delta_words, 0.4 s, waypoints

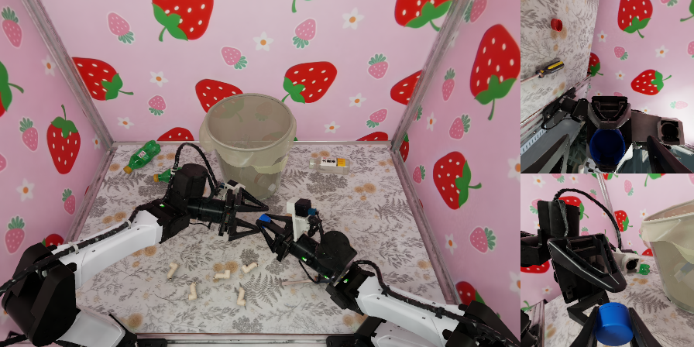R 4 633 381, -80 -5 60, 55 35 76, 30. L -13 630 388, 96 26 -5, 26 -94 24, 74. Camera 875, -1 76 64, 100 1 0

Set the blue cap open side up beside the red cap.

R right 0 close 13 L right 1 down 6 near 2 tipnear 1 tipleft 1 open 1
